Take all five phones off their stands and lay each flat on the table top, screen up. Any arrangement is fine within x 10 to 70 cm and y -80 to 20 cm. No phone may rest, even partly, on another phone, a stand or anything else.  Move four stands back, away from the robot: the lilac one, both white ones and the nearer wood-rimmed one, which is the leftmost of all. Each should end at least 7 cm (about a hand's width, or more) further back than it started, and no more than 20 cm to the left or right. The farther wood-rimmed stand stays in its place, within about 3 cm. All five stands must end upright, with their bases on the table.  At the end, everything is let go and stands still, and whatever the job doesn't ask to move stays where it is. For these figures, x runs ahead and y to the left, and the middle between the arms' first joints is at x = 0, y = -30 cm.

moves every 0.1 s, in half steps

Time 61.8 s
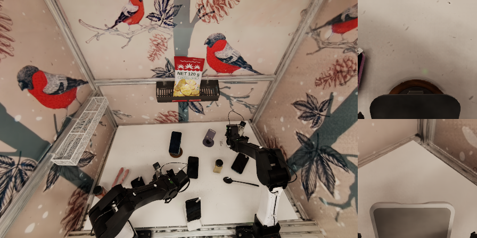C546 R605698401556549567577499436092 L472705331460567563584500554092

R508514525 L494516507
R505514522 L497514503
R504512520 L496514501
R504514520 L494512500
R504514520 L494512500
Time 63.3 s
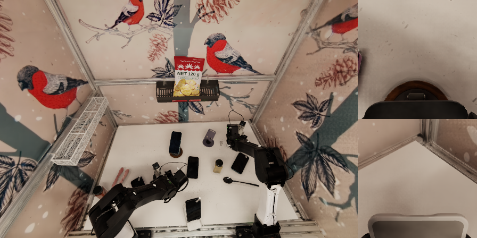C546 R606700404555548568577500437070 L471707332461567562585500553071

R500500500500500500477 L500498500500500500478
R500500500500500500486 L500498500500500500487
R502500499500500500487 L500498500500500500487
R502500499500500500487 L500498500500500500487
R500492500 L500490500
R500484500 L500484500
R499472498 L500472500
R499460498 L503458501
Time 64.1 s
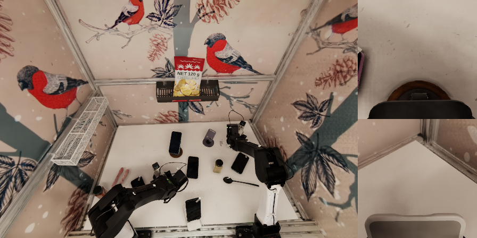C546 R606699404555549568578500437066 L471707331460568561585502553068

R501462497 L504460505
R501462497 L506462510506498498490
R502464499 L507470512507498497490
R502464499 L506474510507498497490
R504464499 L507474512508498499490
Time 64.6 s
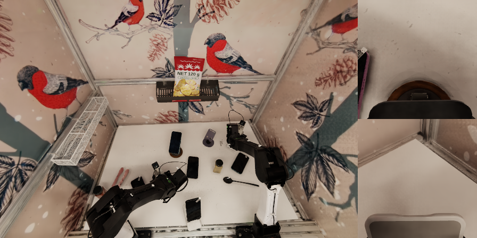C546 R606699404555550567578499437066 L470705330460569560585503553068

R501464497 L507474512510498498490
R501464497 L507476512509498496490
R500466500506500500490 L504482509508500499490
R501470502506500500490 L500488506
R501480502 L500492504
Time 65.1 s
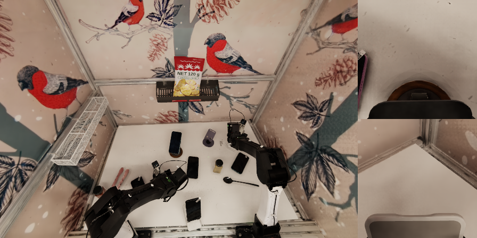C546 R606695403555549568578500437066 L471702331461569561585500553068

R501492502 L500494504
L500496504
hold
hold
hold
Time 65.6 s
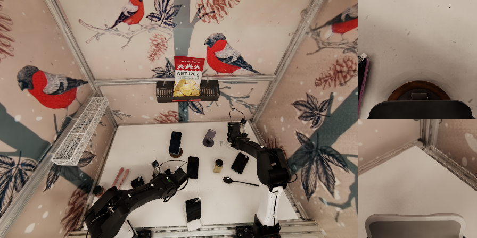C546 R606695404555549568578500437066 L471702332460568562584500554068

hold
hold
R501500523 L496500521
R499500546 L491500542
R499502572 L485500569
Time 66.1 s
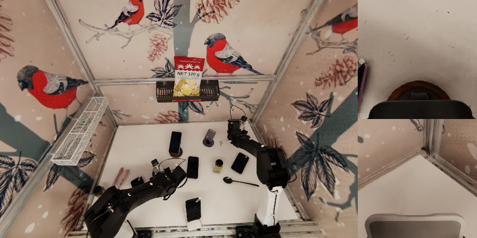C546 R605688409555545571578504437066 L469701335460567563584500554068

R500530580494502500490 L484504584
R501562551484502498490 L494510565
R502576542480500497490 L499514563495506498490
R502574538480500497490 L504516559494508496490
R503560544484500498490 L505516561496506495490
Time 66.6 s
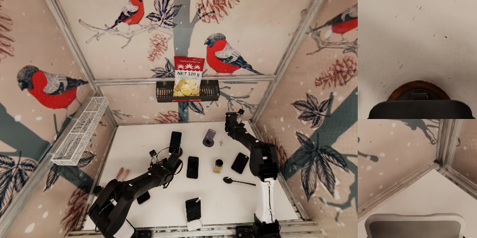C546 R605688422555544571577505437066 L465700348457565562583501556068

R503558540487500499490 L505520554495506493490
R503562529485500500490 L508524546495508493490
R501568523485500500490 L510524541495508493490
R500570515485500500490 L511522532497506493490
R500574506485498500490 L514524524496506491490
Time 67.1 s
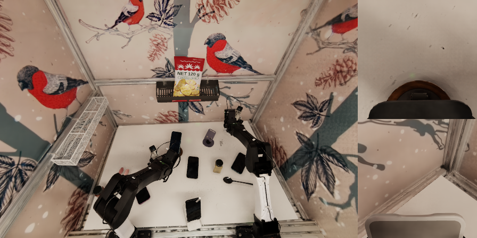C546 R605688429556544571577504437066 L463701355456565562583503556068

R501574502485498500490 L516528517498506490490
R500572500487498499490 L514532514498506490490
R501572502487500501490 L513534512496504491490
R501572502487500501490 L512538508496504491490
R501572502489500500490 L510540503495504493490
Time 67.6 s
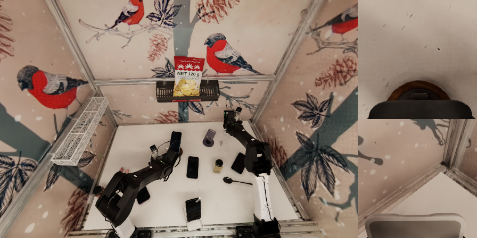C546 R605691429556545570577503437066 L464703357457565563584502555068

R502566499489500500490 L510536503495504493490
R502560499490500502490 L506532500495504493490
R502558499492500501490 L506532498493504494490
R502558499492500501490 L505532496493504494490
R502558499492500501490 L505532496493502494490
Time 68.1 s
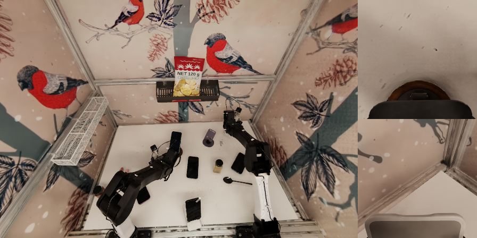C546 R605692429556545570577502437066 L465703358458564564584501555068

R502558499492500501490 L505532496493502494490
R502554499492498501490 L504528494493502494490
R499540498494498500490 L502518495496502495490
R499520498 L502508499
R497504499
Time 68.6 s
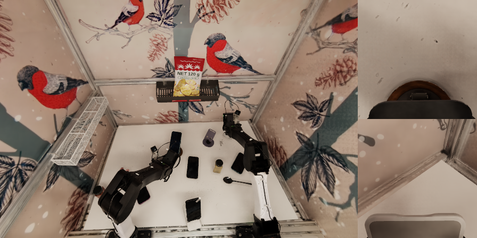C546 R606699429555548568578500437066 L465707357460567563584500554068

hold
hold
hold
hold
hold
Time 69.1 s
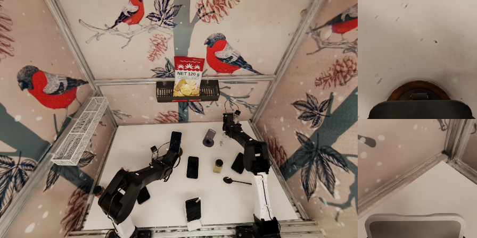C546 R605699429555548568578501437066 L465707357460567563584500554068

R499498498498500501528 L501502497500500500526
R499498498498500501528 L499502498500500500526
R501498497498500501520 L499502498498500501519
L499502496
L499500496
L499500496
R494484490 L503486490
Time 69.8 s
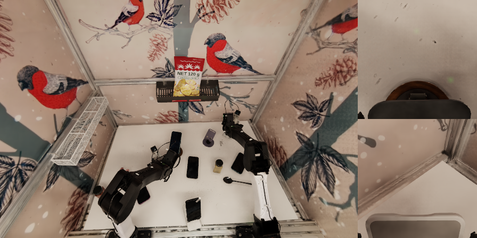C546 R605699429555548568578501437091 L465707357460567563584500554092

R486470482 L507470484
R478446468 L513442480
R469420456 L519410477
R452400435 L536388492505508496500
R440394416506502500500 L540384503500516496500
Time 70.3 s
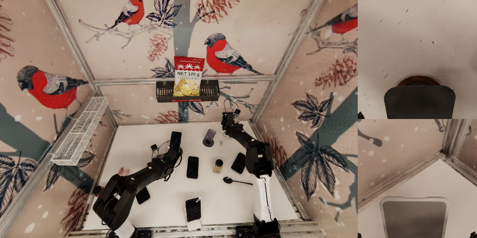C546 R602694424554550568578500438091 L467699354461568562585501553092

R444424404 L536418520496522500500
R453454405502506499500 L534452530490530502500
R465482408499508498500 L532476537486534503500
R481496432499510498500 L527486530488530503500
R481494432499508498500 L528486538490530502500
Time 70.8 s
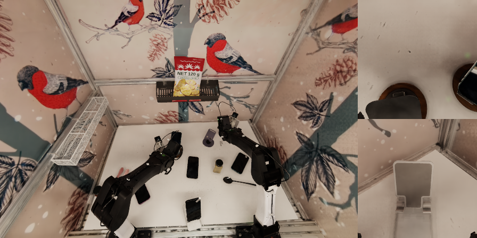C546 R590685407553550569579500439091 L473689360472571564592501539092

R477486427502508499500 L532486541489532500500
R471482412504506499500 L538480552491536499500
R474476431506506498500 L533480545493530499500
R477476432506504498500 L535476540493530499500
R477482427504504499500 L539474538493532499500
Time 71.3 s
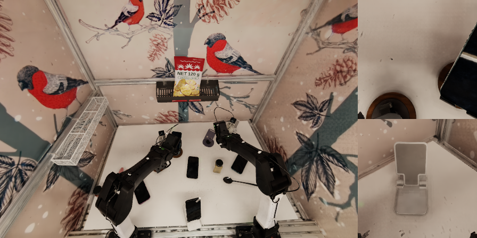C546 R583683394552550570580501440091 L478687367483575563597502524092

R476490413 L543470543491536499500
R479486431 L535474533493530499500
R481484430501502497500 L535470527493530499500
R482488423500502496500 L537468522491530499500
R480494407498498494500 L543458526491534499500
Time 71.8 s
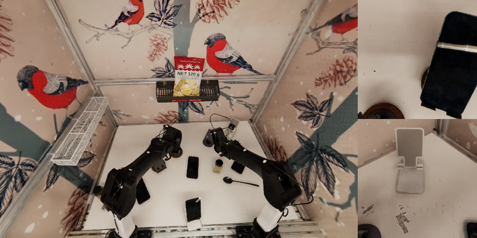C546 R577682380549550572582502443091 L484683373494579561600502507092

R483490427 L536464520494528500500
R486488428498498494500 L531468513494526500500
R487490425498498494500 L529472508492524501500
R482496408495494493500 L531468513493526499500
R487496425497496493500 L527470513495520498500
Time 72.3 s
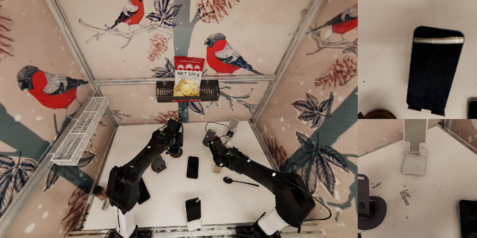C546 R569679367543550575586503449091 L490677376503581558600501493092

R490494426497496493500 L520474511496518500500
R491494424497494493500 L518478512496516500500
R485498409494490491500 L519478514497518499500
R493494425497492493500 L516482513497514499500
R496494426496492491500 L512484508499510498500
